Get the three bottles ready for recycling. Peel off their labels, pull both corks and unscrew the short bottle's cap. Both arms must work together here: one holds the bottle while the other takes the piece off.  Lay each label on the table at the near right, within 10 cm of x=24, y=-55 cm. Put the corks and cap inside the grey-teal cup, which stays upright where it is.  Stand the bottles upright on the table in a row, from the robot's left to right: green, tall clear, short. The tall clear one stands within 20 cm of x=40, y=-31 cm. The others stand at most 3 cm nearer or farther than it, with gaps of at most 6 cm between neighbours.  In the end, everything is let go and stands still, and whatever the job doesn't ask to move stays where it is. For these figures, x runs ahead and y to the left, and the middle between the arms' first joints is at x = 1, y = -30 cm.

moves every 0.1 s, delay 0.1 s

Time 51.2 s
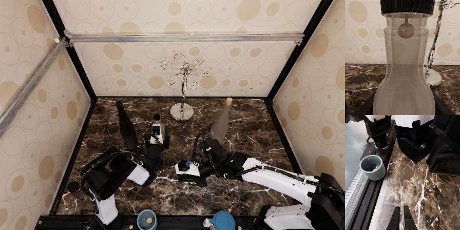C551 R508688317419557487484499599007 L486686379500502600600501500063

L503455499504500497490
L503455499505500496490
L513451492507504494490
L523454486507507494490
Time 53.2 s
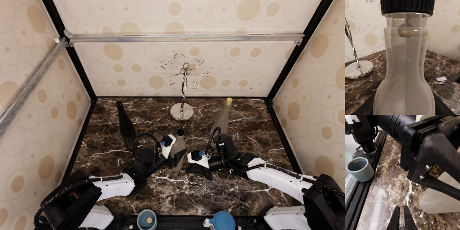C551 R517690330409542497497502600007 L512681352576514564564497424063

R515480518502498523500 L512464476510521491490
R518485519501499521500 L511464477510520491490
R521488520500499520500 L510464479510520491490
R515490512501498515500 L507463484511515491490
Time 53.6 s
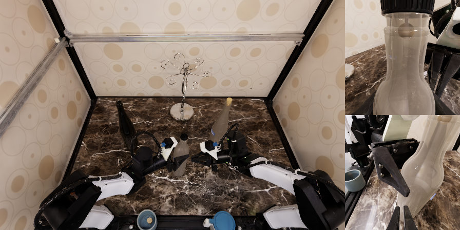C551 R524686340402522503503500600007 L515682346587514547548493413063

R510488508502497513500 L507463486511514491490
R509488507502497511500 L508463487511513491490
R509492508501498510500 L508463489511513491490
R510496508500499508500 L507464491512511491490
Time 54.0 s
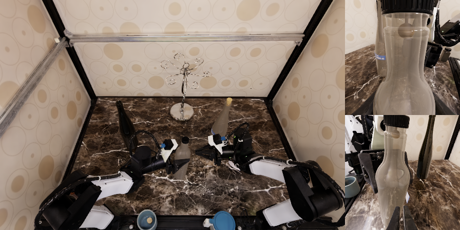C551 R528683346401510505505499600007 L517681342593513535536491407063

R508496504500498507500 L507464494512510491490
R507496501500498506500 L506465495511508491490
R505497499500498504500 L506464497512506491490
R501498498500499503500 L505463497512507491490
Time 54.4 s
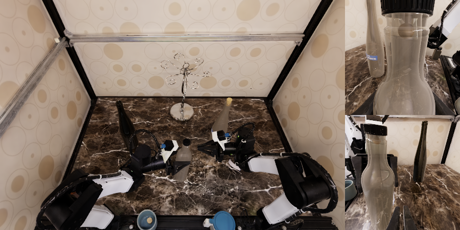C551 R531682350400503505505499600007 L518681339595512527529490405063

R497499499 L506464497512507491490
R495501500499499502500 L506465496512508491490
R495501501 L506466496512508492490
R496500501 L504466498512506492490
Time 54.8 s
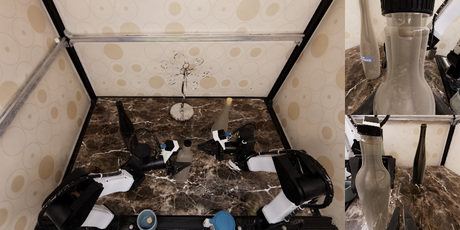C551 R531682351400501505505499600007 L519681338597512522523489403063

R496498499 L503466500512504492490
R497498498 L503468501512502492490
R497500498 L503469501512502492490
R497500498 L503469502512501492490
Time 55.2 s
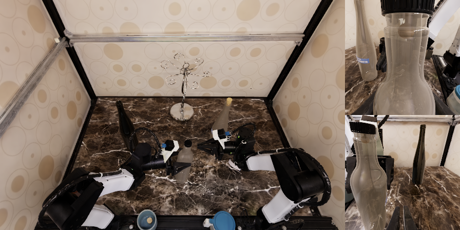C551 R531681352400501505505499600007 L519680337598511519520489403063

R497500498 L502470502512501492490
R498500498 L501475501510500494490
L500482500507500496490
L499489500505500497490
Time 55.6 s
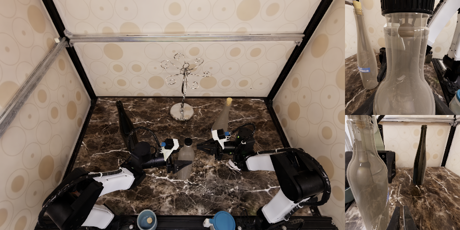C551 R530681351400500504504499600007 L520675337598505518518495402063

L499492500503500498490
R500502499 L499495500
R500502499
hold
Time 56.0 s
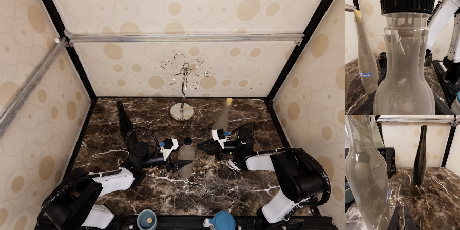C551 R530681351400500504504499600007 L520672337598502518518498402063

hold
L500502501
L500502501
L500502501
L500502501
L500502501
L500502501
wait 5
R499499493499502501500
R498498487499503501500
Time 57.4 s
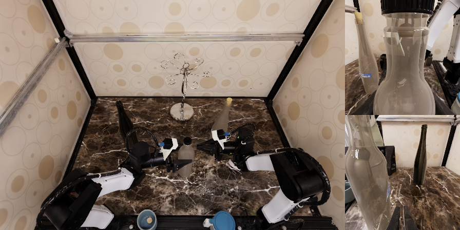C551 R530682351400500504504500600007 L520672337598502518518498402063

R496496483499504501500
R496488484502504501500
R495485492504504501500
R495488499503504501500
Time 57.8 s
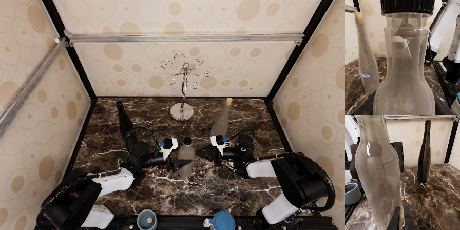C551 R528683345400501505505502600007 L520672337598502518518498402063

R492494503501503500500
R491497504
R489496504
R489496506
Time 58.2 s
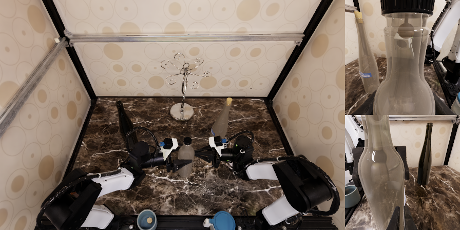C551 R526682344400501506506501600007 L520672337598502518518498402063

R488495508
R488495509
R488494506 L502500498
R491495503501498501500 L502500498
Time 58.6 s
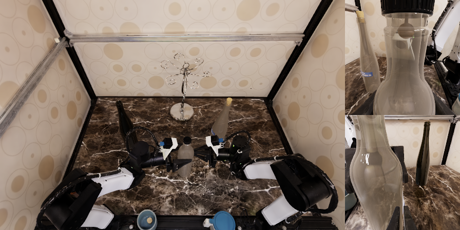C551 R523682345400501510510502600007 L519672338598502519519498402063

R492495501501497501500 L501500498
R494494500501497501500
R495492499502497501493
R496492498502497501493
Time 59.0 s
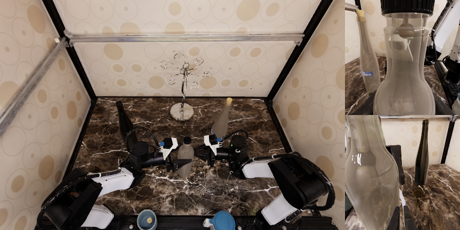C551 R522683346401502510510503599004 L519673338598503519519497402063

R497492499502497501500
R498493500
R499496500
R499499503
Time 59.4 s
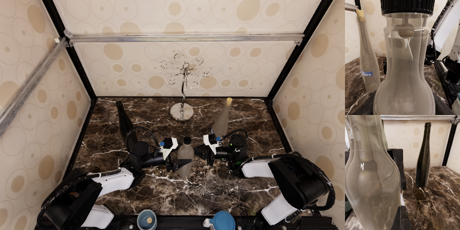C551 R521681346400501508508501600000 L519673338598503519519497402063

R498501506
R496503512501499500500
R496507518
R496508521501500500500
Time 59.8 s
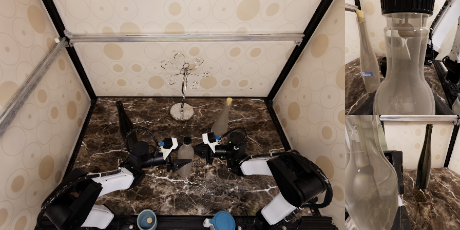C551 R520681348400500505505501600000 L519672338598502519519498402063

R497506521
R499503520502501501500
R501501514
R502501513
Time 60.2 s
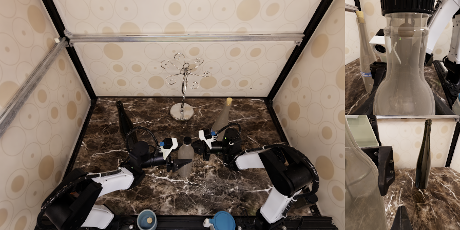C551 R517683352400500503503501600000 L519672338598502519519498402063

R503502513502502501500
R502503515
R502504516
R502503516501502500500
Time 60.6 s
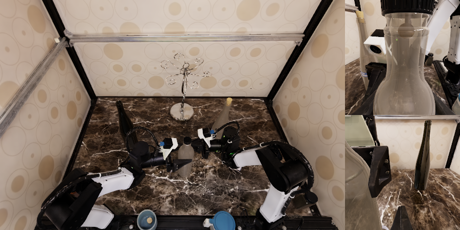C551 R516683354400500502502500600000 L519672338598502519519498402063

R503502514
R504502511
R505504508
R505506507
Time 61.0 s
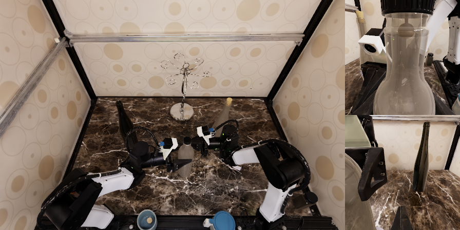C551 R516682356400499501501498600000 L519672338598502519519498402063

R505506507500503499500
R505506508500503499500
R504505507
R502503504
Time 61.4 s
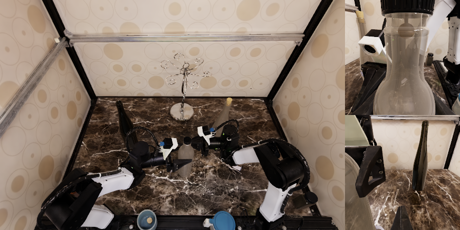C551 R516683357400500502502499600000 L519672338598502519519498402063

R501501502
hold
hold
R500504499500501497500 L497500494
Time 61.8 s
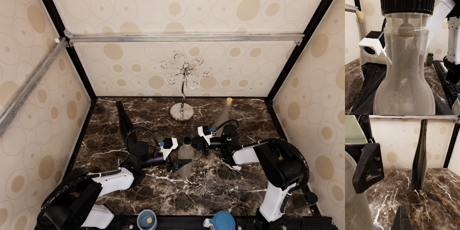C551 R517684358400500502502499600000 L519672338598502519519498402063

R501508497500501494500 L494499488
R501517494499501488514 L488499476501501500490
R501520490500501483509 L484499468
R501525486501500479516 L485503470
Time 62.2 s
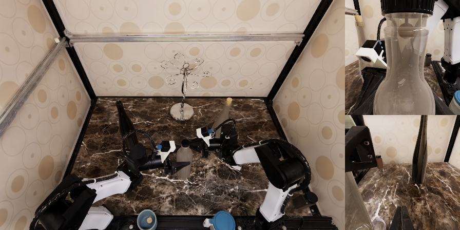C551 R517689357400508504504501600007 L517670333598500518518500402063

R501531484501500477508 L489506476499500503490
R501540479499499475507 L495510488497500504490
R502545476498499474500 L498513497496499504490
R502532481499499481500 L499514502496499504490
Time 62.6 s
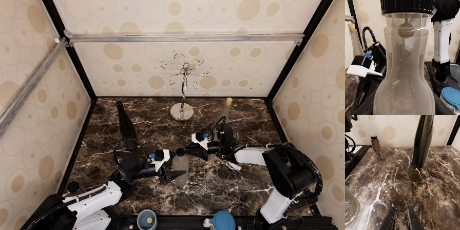C551 R517698354404529505505500600019 L513668325599498516516502401063

R502525484501500485500 L499513502496499504490
R501520487502500488500 L500512502497499504490
R500518486502499489500 L500511502497499503490
R500518486501499490500 L500509502498499503490
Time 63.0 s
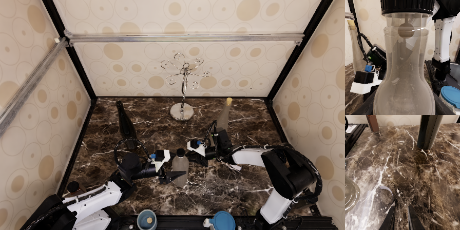C551 R518708351411545504505501600020 L513669325599500516516501401063

R501515487500499492500 L500507502
R501514487500499494500 L500505501
R501513487499499495500 L500502501
R501513487499499496500
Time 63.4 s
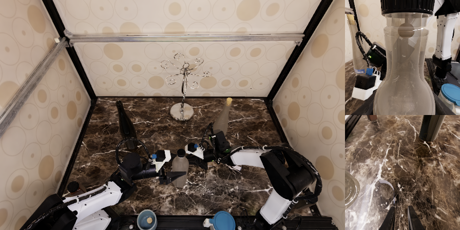C551 R518712349414552505505499600020 L513671325599502517517500401063

R500512487498499496500
R500513487498499496500
R500513487498498496500
R500512487498498497500
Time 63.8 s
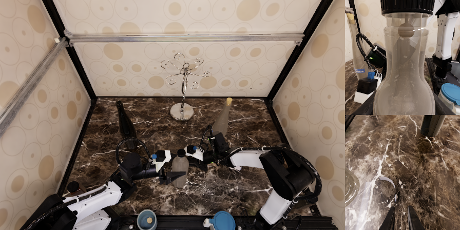C551 R518714348416554506506498600020 L513672325599503517517499401063

R500510488498498498500
R500508489498498499500
R500507489498498499500
R499506490498498499500
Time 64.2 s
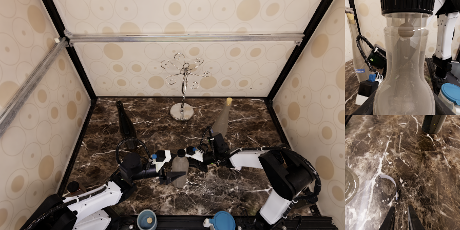C551 R518715348417556506506498600020 L513672325599503517517499401063

R499506490498498499500
R499504492
R500503495
R500501497
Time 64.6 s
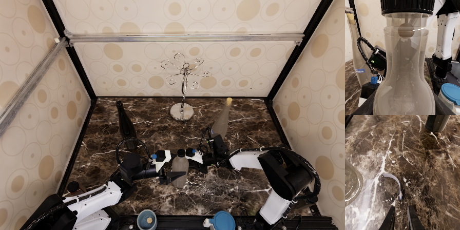C551 R518716346418556504504499600020 L513672325599503517517499401063

hold
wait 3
R495504500
R490509500
R483514501
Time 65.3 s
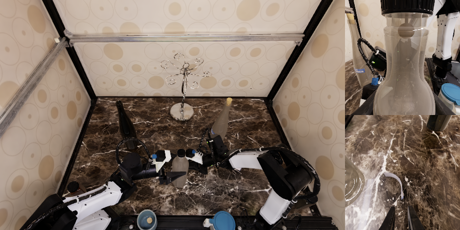C551 R517717345418557503503500600020 L513672325599503517517499401063

R480515504
R480511508501503502500
R481506512503503503500
R483500514503504503500
